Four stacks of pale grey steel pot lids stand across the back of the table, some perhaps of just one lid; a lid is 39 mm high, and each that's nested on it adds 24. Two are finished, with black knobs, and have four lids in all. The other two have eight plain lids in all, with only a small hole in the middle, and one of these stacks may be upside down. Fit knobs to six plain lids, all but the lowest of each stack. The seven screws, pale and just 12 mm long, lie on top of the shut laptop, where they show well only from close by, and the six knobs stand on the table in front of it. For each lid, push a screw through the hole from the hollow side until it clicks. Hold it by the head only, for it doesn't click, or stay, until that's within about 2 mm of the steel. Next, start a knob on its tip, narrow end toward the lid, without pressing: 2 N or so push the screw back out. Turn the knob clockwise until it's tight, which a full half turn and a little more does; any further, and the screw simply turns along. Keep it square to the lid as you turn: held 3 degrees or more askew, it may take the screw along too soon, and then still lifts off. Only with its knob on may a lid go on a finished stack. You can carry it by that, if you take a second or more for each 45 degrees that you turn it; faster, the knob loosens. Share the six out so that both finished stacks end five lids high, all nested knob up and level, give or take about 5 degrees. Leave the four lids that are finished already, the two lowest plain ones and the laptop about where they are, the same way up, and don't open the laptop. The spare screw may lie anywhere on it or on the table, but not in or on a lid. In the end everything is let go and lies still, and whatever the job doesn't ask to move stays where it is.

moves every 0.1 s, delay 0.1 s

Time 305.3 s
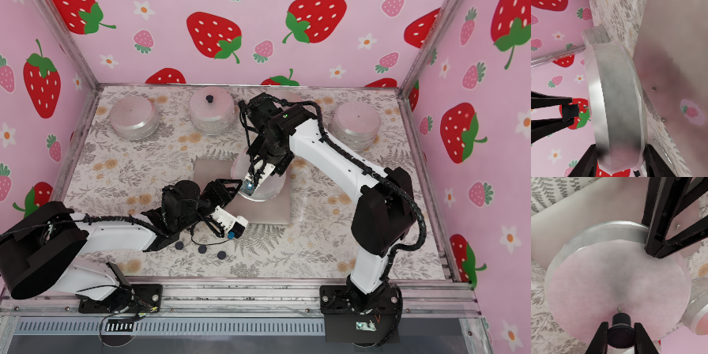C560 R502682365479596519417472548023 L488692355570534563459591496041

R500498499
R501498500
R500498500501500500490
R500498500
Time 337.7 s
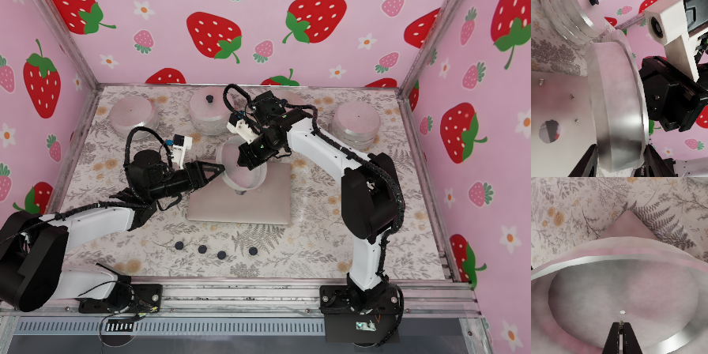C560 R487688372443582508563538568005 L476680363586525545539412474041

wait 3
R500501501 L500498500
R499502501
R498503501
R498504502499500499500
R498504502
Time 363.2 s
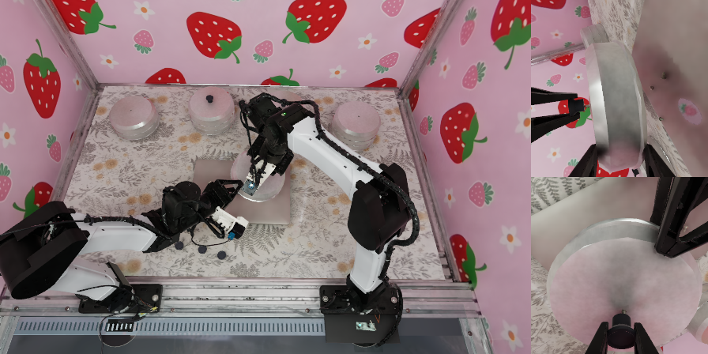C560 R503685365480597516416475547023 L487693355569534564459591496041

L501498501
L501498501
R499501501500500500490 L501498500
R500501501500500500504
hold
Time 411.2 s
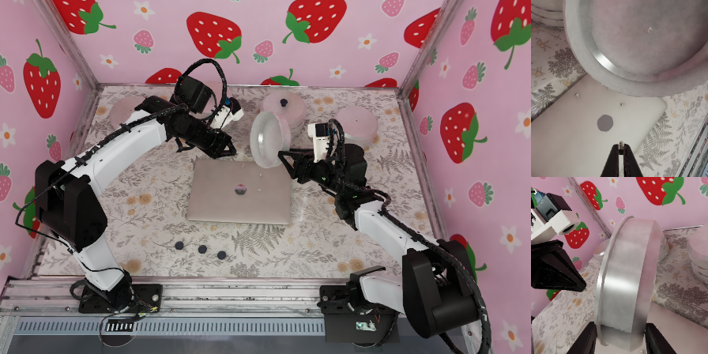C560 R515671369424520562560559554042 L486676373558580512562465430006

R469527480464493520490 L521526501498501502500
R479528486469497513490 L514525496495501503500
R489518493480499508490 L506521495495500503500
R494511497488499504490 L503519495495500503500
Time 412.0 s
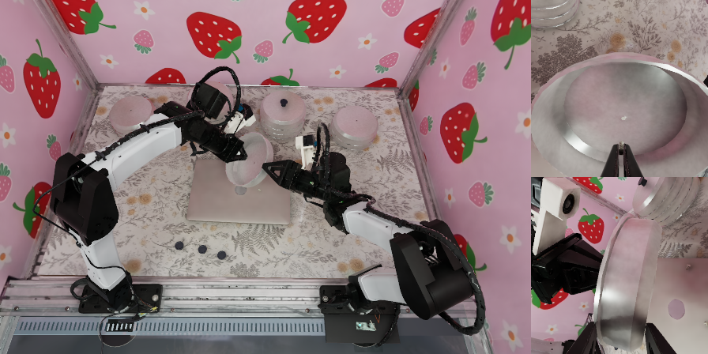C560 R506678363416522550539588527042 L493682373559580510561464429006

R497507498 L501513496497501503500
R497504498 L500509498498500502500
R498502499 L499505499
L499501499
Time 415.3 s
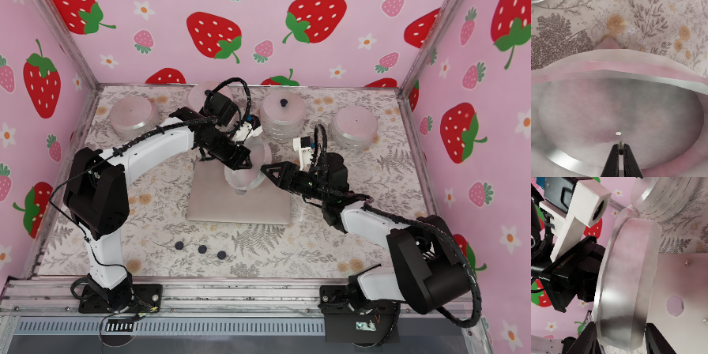C560 R505680363416523548539588526042 L496690371555584504561463430006

L504500507
L504500507
L503500506
L502501504
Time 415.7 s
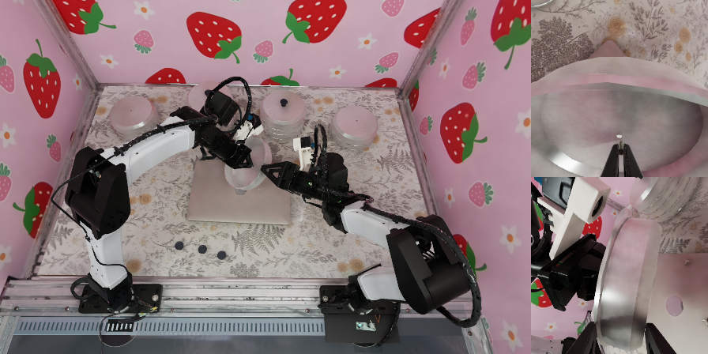C560 R505681363416524548540588526042 L496690372555583505561464430006

L501501502
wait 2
R500498499
hold
R500498499
R500498499
R500498499
R500498499
R500498499
R499498499
R499498499
R499498499
R500498499
R500498499
R499498499
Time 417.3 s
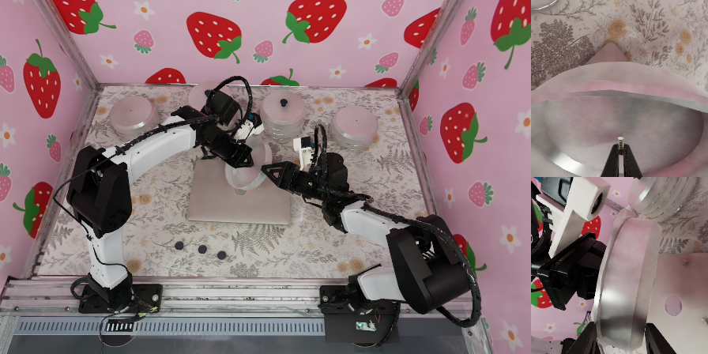C560 R505681363416524549540588526042 L497690373555583505561464430006

R499498499
R499498499
hold
hold
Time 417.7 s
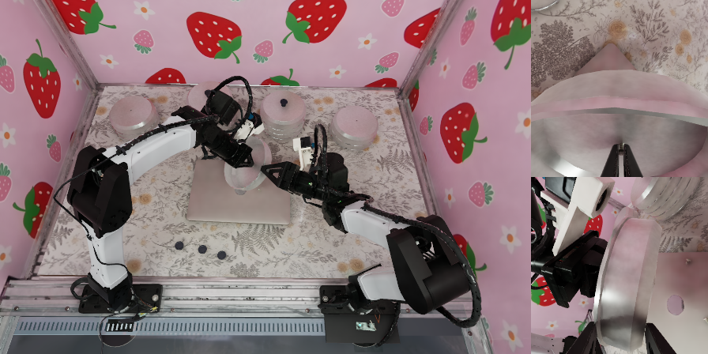C560 R505680362415523547539588526042 L497690373555583505561464430006

hold
L501501499
L502502500
L503504500499501500500
L505506501
L505507501
L505507500
L504505500
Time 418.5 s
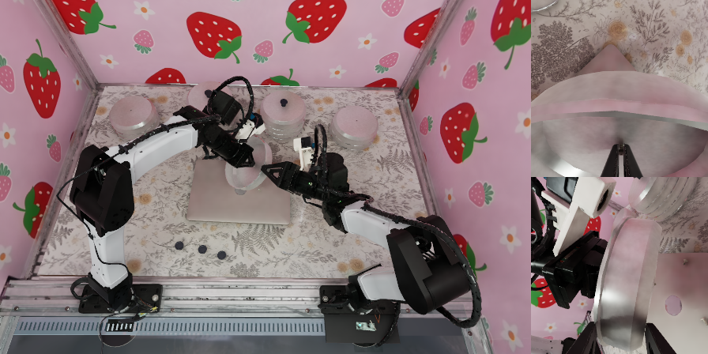C560 R505681363416524549540588525042 L498691373555583505561464430006

R499498499 L503504500
R499497499 L503503499
R499497499 L503503499
R499497499 L503503499
R499497499 L502503499
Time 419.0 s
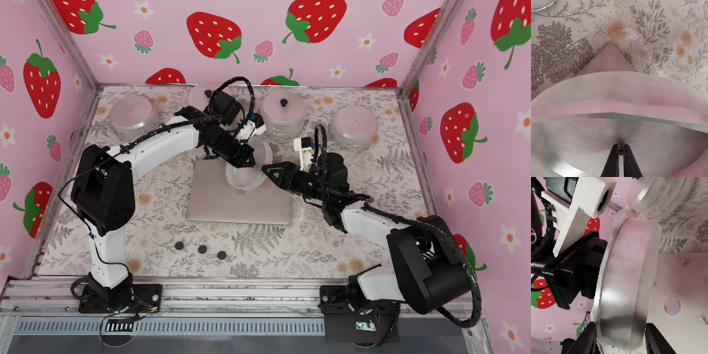C560 R505681363416525549540588525042 L498692374555583505561464430006

R499498499 L501502499
R499498499
R499498499
R499498499
R499498500
R499498499
R499498499
R499498499
R499498500 L500501499500500501514
R499498499 L500501499500500501514
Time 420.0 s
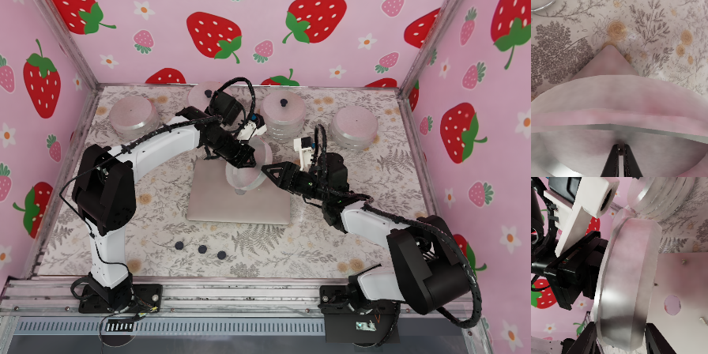C560 R505681363416525549540588525042 L498692374555583505561464430008

R499498500 L501501499499501500508
R499498500 L502500497
R499498500 L502500497
R499497500 L502500497
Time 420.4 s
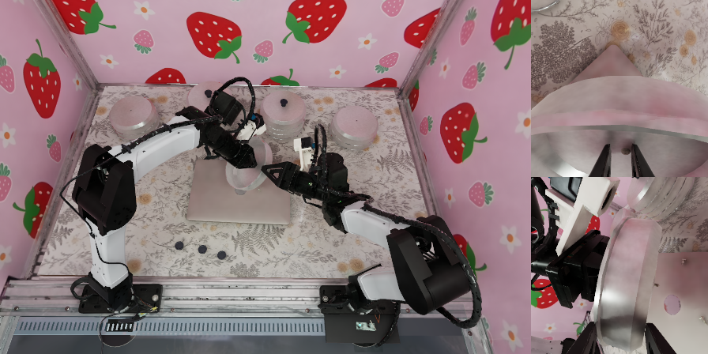C560 R505681363416525549540588525042 L498692374554584505562465430019

R499498500 L502500496
R499498500 L501501496
R499498500 L499500494497501500500
R499498500 L498500492496501501500
R499498500 L495497490495501501500
R499498500 L492494488495502501500
L485488486494502501500
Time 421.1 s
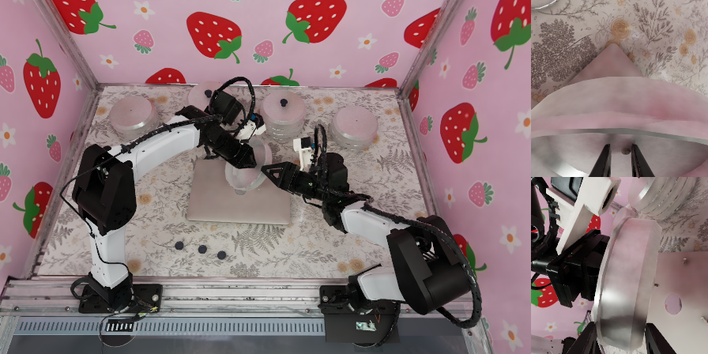C560 R505681363416524548540588525042 L497692374554584505562464430019

L478480483494502501500
R501499502 L465470483495500503500
R503502504 L454460483497499505500
R505507504497504498490 L447454476496491508529
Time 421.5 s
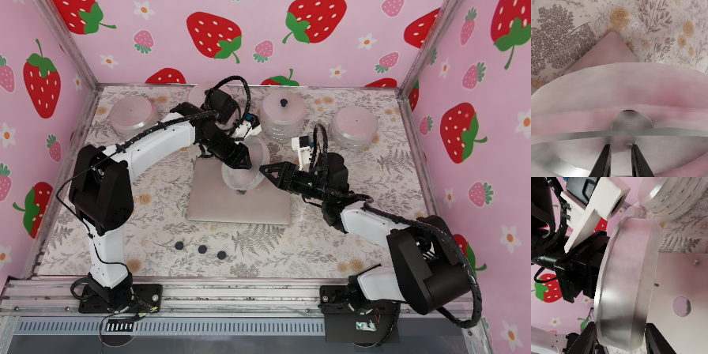C560 R503678362413519546536588531042 L493690371552586500563462432019

R507514505494505496490 L442450470496483510529
R507518505492505495490 L440459455493470512516
R507519504491505495490 L437474443489460514500
R505518502492504495490 L437499439488452513500
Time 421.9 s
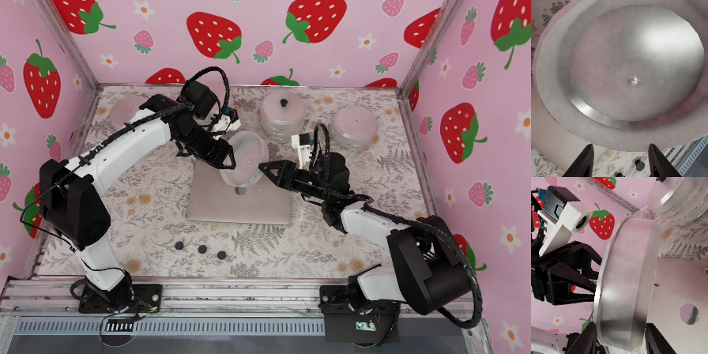C560 R503676362413517546535587534042 L479678364545589505576465445048

R504517501492503496490 L443513445490448511500
R503513500494502497490 L448528447492448510500
R502509499496501498490 L451534453495449508500
R501506499497500499490 L454543458498451506500
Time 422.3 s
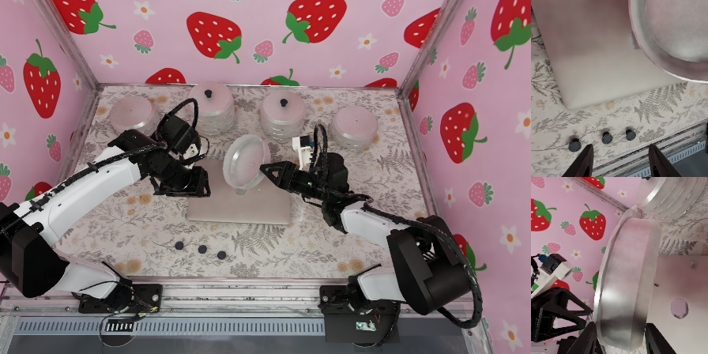C560 R504679362415522548538588528042 L463685344530595509595471488048

R500503499 L457548461500453505500
L465548468501460503500
L472545475501466502500
L479533482500476502500
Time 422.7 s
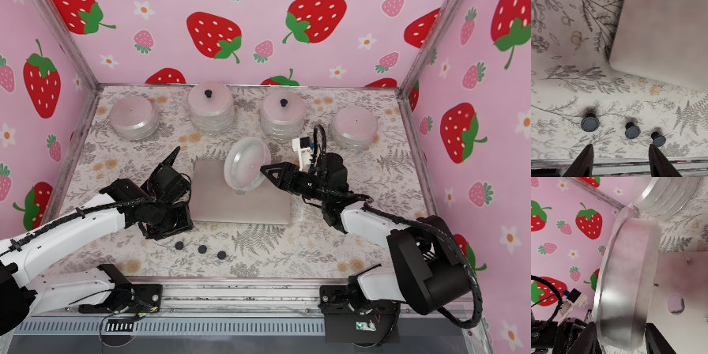C560 R504680362415524548539588526042 L451703328518598513594479527048

L484522485498484502500
L489508493499490501500
L491502497501493501500
L492499498502496501500
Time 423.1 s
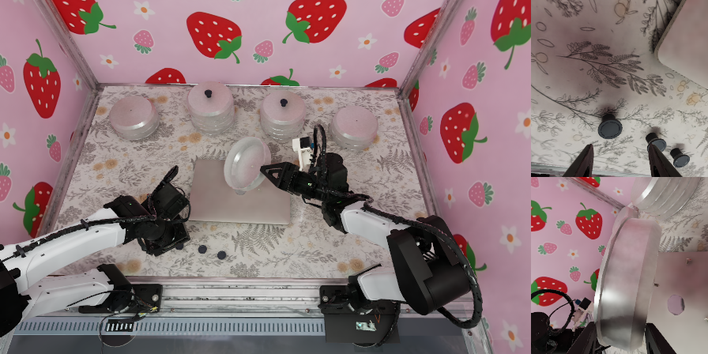C560 R504680362415524548539588526042 L447710324515598512589482542048

L491499498501497501500
L490499497
L490499497
L491500497
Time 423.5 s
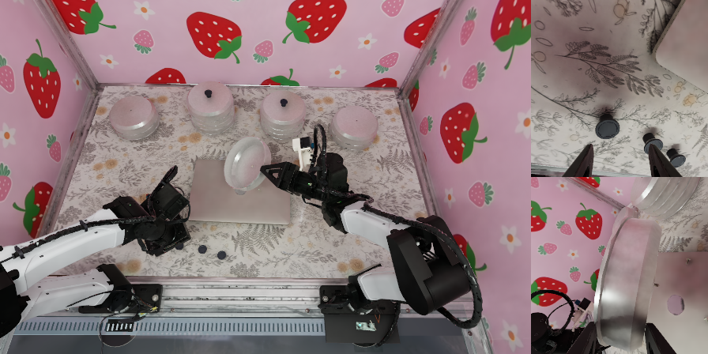C560 R504680362415524548539588526042 L448710324516598513588480543048

L492501498500499503500
L493502498500499503500
L495501499
L498500500
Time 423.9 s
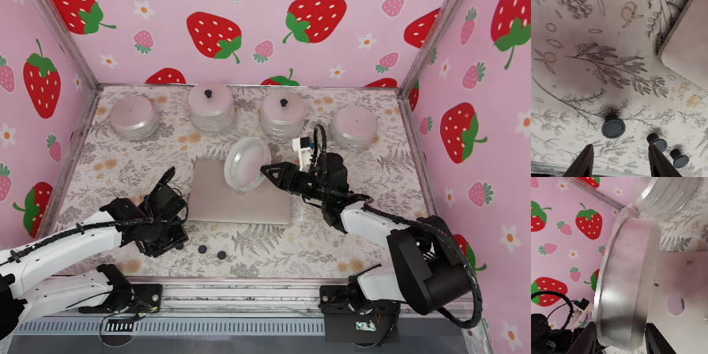C560 R504680362415524548539588526042 L446710324514598514588481543048

hold
hold
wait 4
L500505500496500503500
L500510500493501507500
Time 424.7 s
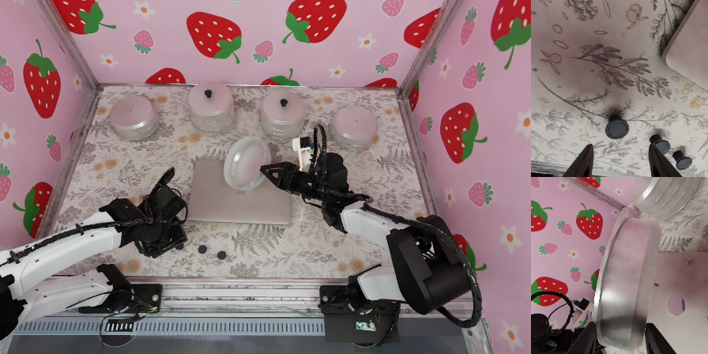C560 R504680362415523548539588527042 L445710323513598514588482544048

L501517501489501510500
L504518503488501511500
L505512504491501508500
L505508504494501505500
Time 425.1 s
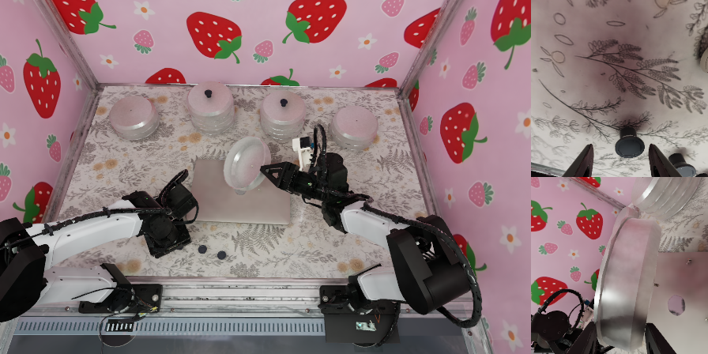C560 R504680362415523548539588527042 L444717323500600500589500545048

L505502504
L504499504
L504498504
L504498503
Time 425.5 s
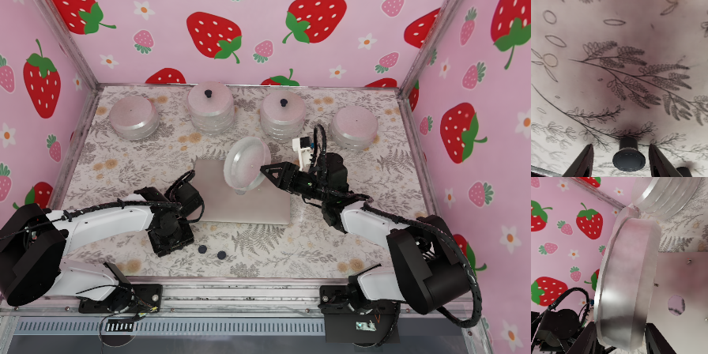C560 R504680362415523548539588527042 L445719323496600497589505545048

L504498503
L504498503
L504498503
L502499501
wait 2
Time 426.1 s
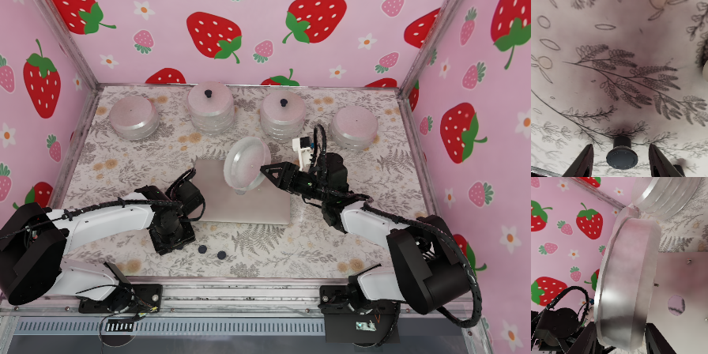C560 R504680362415523548539588527042 L446718324497600497589504545048

hold
R501500501 L500500500500500500468
L500500500500500500468
R501501502501501498490 L500500500500500500483
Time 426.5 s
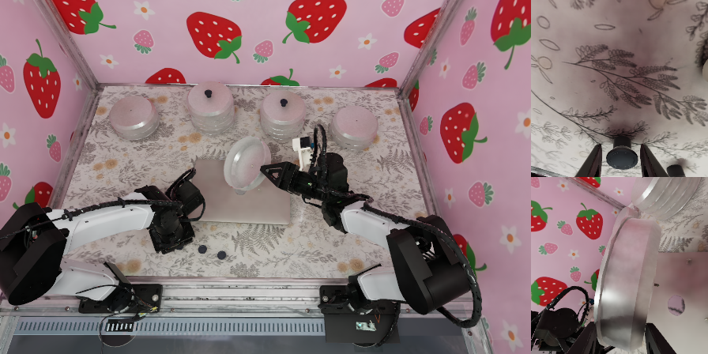C560 R505680362415523548539588526042 L446718324497600497589504545028

R501501503503502497490 L500500499500500500494
R501502503511501492490 L500500499500500500494
R500504504518501487490 L500500499500500500494
R498505503529499480490 L500500500500499500504
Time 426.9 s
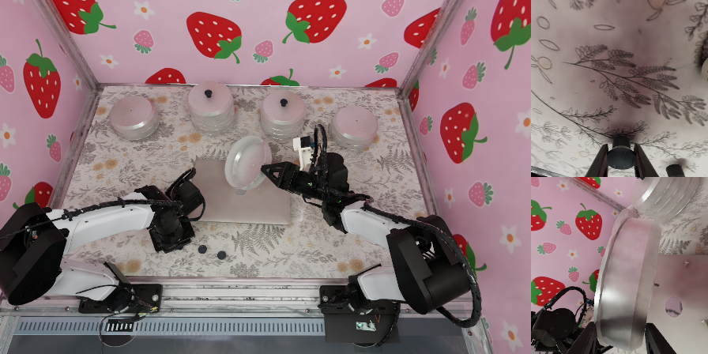C560 R505681363416524549542586530042 L446718324497600497589504545023

R496505500536497475490 L500500500
R496506499541495472490
R497507499544494469490
R498508498545493468490
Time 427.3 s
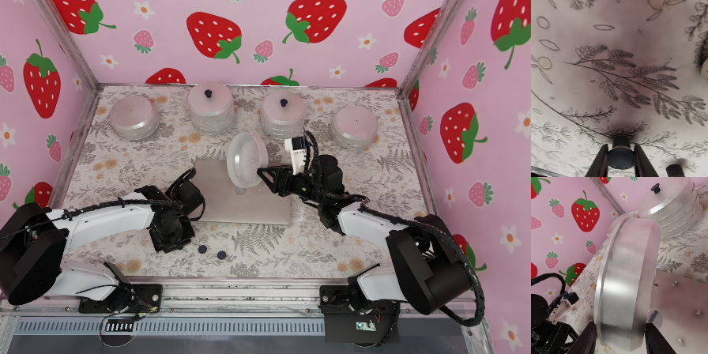C560 R503681363419525552555562556042 L446718324497600497589504545023

R498508497546493467490
R499509497545493466490
R499510497545493466490 L499500499
R499509497545493466490 L499499499
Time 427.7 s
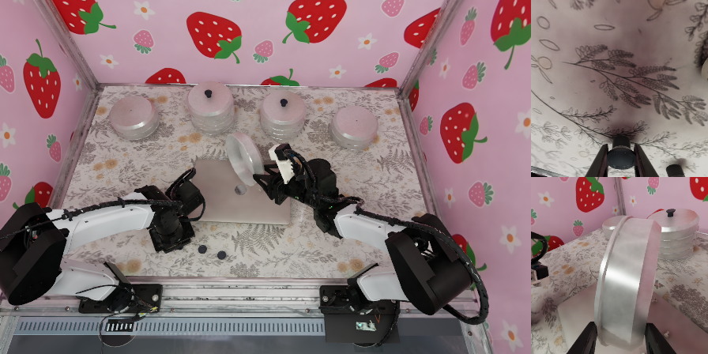C560 R500682362422527556561515578042 L446718324497600497589504545023

R499510497544492465490 L499497499501500499500
R499510497543492464490 L500488499503500496500
R499511497543492464490 L500478499506500494500
R499512497542492463490 L502461500507495492500
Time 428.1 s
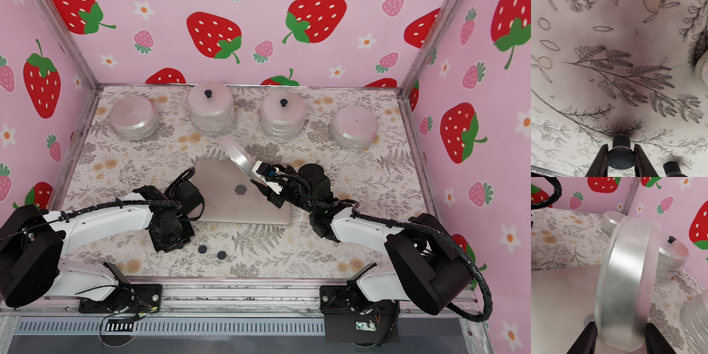C560 R498683361425528559549464579042 L446716324500600500589500545023

R499513497542492463490 L502449501505489491500
R500513497541493463490 L510436511502479492500
R500513497541493462490 L515429519499472492500
R500512497540492462490 L524432531496466493500
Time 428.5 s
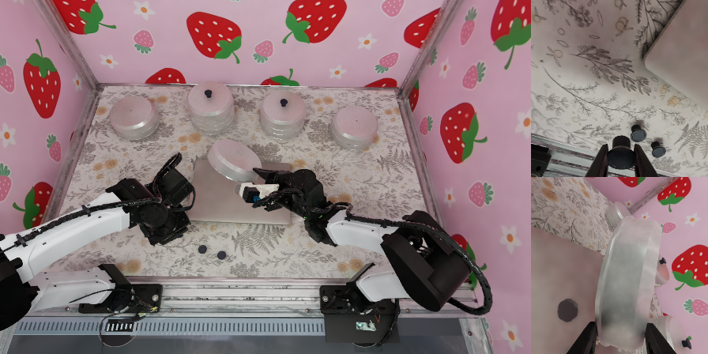C560 R496685360428529563521423560042 L450699328510599510583486554023

R500511498540492462490 L528440538494463493500
R501511497538492463490 L535453545493463494500
R500512496536492463490 L538461550493464493500
R500514494528491469490 L543471556495468492500
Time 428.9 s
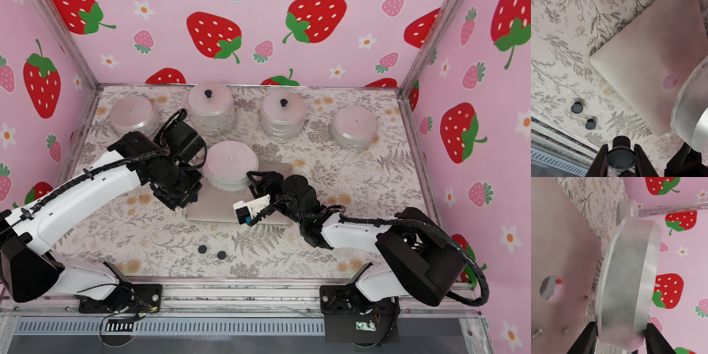C560 R494687359432530566486405528042 L462678344515598514558480579023

R500515492521491475490 L545479560498471490500
R502513494513495484490 L537496549499478491500
R503510495508497490490 L529509537500484493500
R504509496504499494490 L516518520500490496500
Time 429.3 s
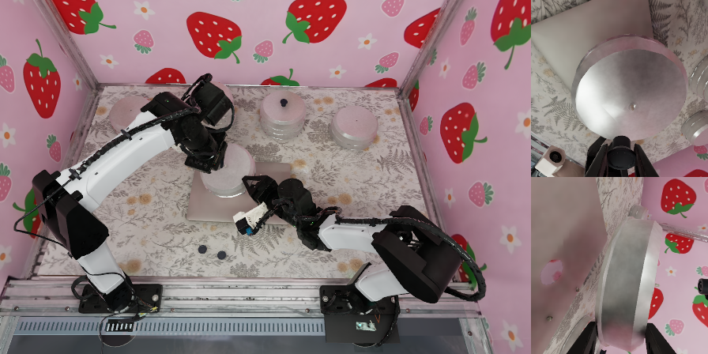C560 R492689357432532566463407507042 L477672362519596518534476591023

R504508497502501496490 L510520513500494497500
R504508497501501497490 L504515505499497498500
R504508497500501497490 L499515498497499501500
R504507497 L498511498
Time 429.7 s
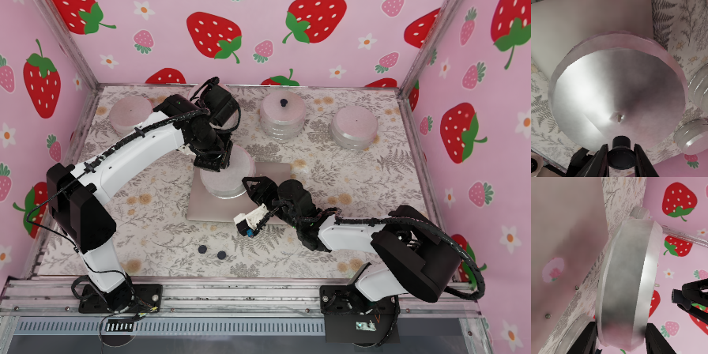C560 R493690357433532567461408505042 L479677365520596518527477593023

R502504499 L499509499
R501503499 L499508499
L500507500
L500507500
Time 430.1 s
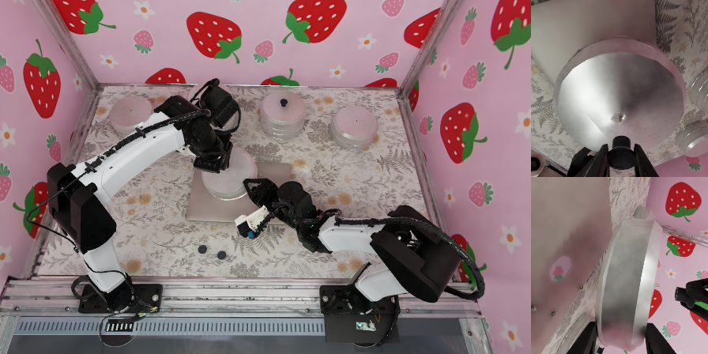C560 R493691357434533567459409505042 L479678365519597517527478594023

L500507500
L500506500
L500505500
L500503500
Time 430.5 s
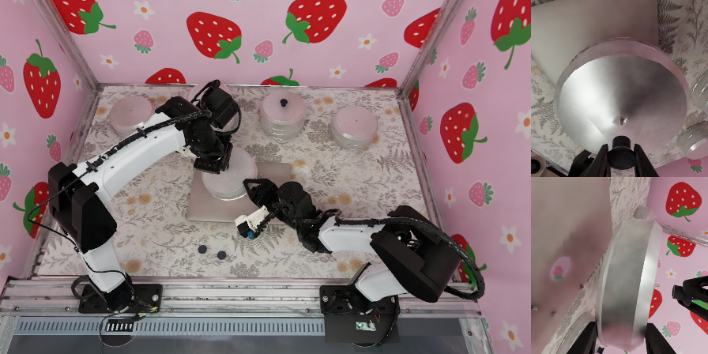C560 R493691357434533567459409505042 L479679365518597517527479594023

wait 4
L500501501
L499503502499500500500
L499506502498499501500
L499509503
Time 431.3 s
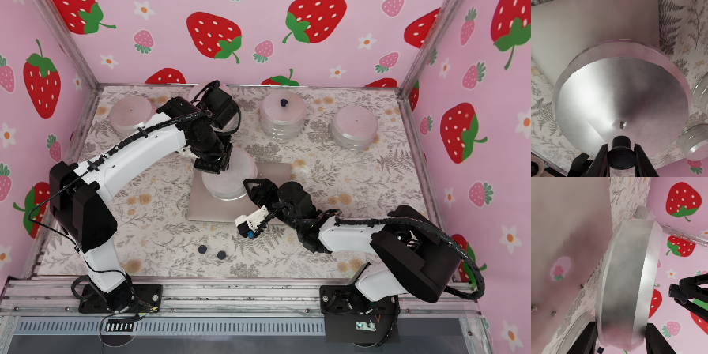C560 R493691357434533567459409505042 L478680365518597516527479594023

L500507502
L500504501
L501503501499500501500
L501503501
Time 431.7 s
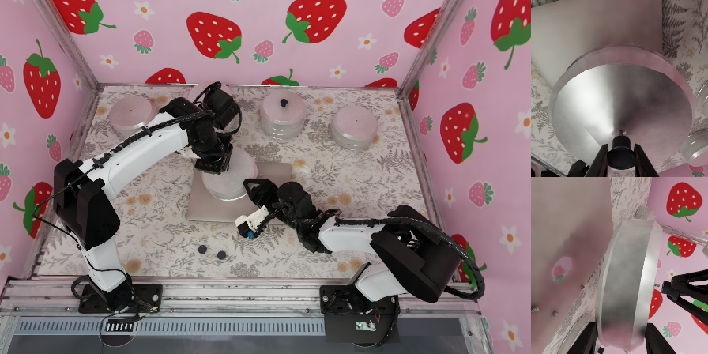C560 R493691357434534567459409505042 L478682366517597515527481594023

L501503501
L501501501
L501498501
L501498501
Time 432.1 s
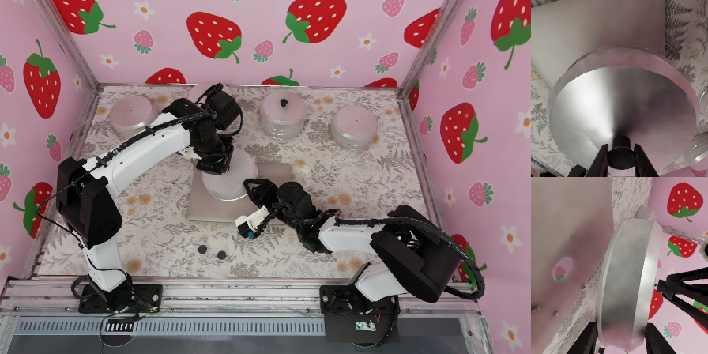C560 R493692356434534567459409505042 L478683366516598514527482595023

hold
hold
hold
hold
L501498501
L501498501
L501498501
L501498501
L501498501
L501498501
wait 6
L499500499
L499500498
L499499497
L499500498
L499500498
L499501498
L500503498
L500503498
L500504498499500501500
L499504498
L499504498
L499504498
L499504498
L499504499
L499504499
L499504498
L499503498
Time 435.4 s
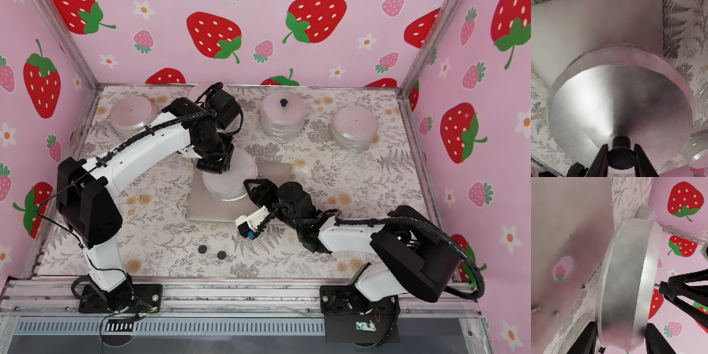C560 R493692357434534567459409506042 L479683366517598514527482595023

L499503499
hold
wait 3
L500501500500502499500
L500501500500504499500
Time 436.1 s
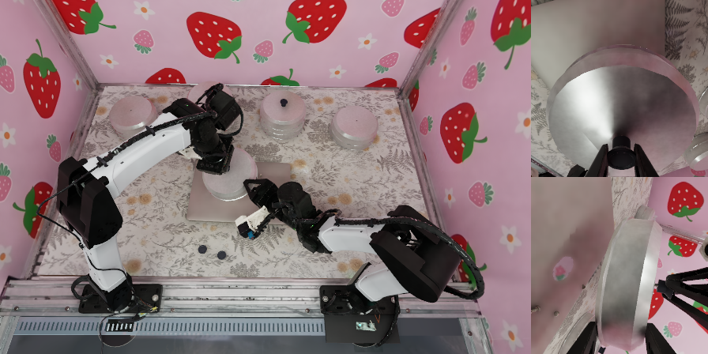C560 R493692357434534567459409505042 L479684366516598514527482595023

L500501500502512501500
L500499500503521502500
L500499500505530504500
L501500501506535505500
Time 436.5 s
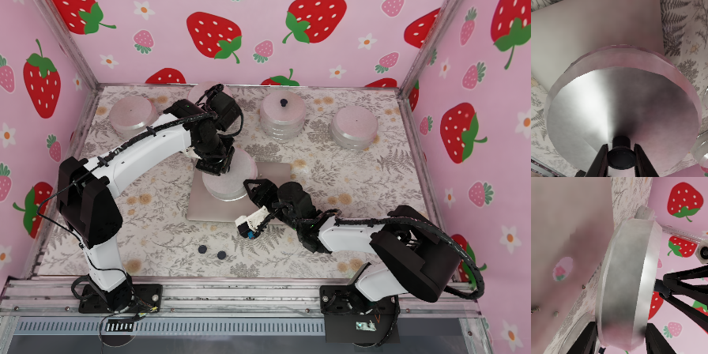C560 R493692356434534567459409505042 L479685366516598514537481591023

L501500501508545507500
L501500501510553509500
L501499501512562511500
L501499501513568512500
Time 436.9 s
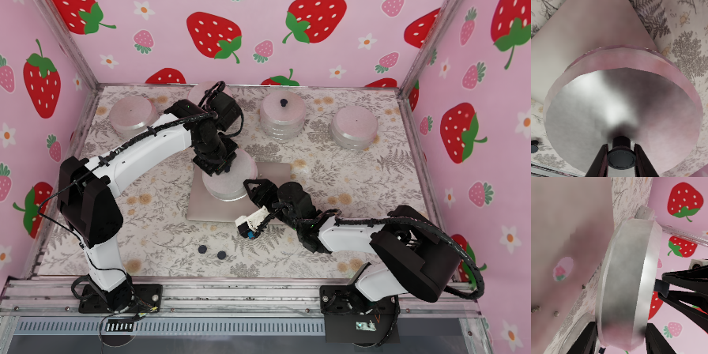C560 R493692356434534567459409505042 L479685367516598514571479567023

L501499501514572513500
L501499500515575514500
L501500500515576515500
L501500499516577515500
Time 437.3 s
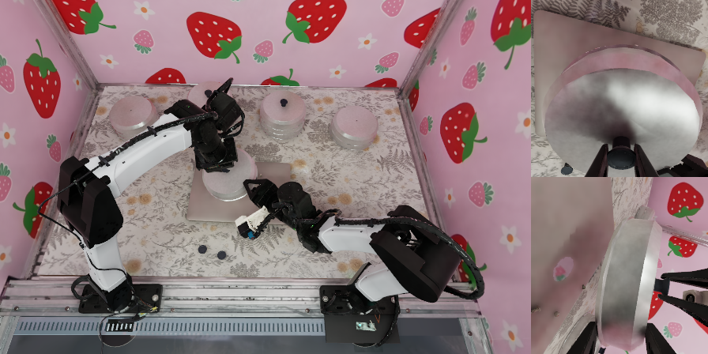C560 R493692356434534567459409506042 L480685366516598515598483506023

L500499499516577515500
R500498500 L500498499516577515500
R499496501 L500496500517577514500
R499494501 L499494500517577514500
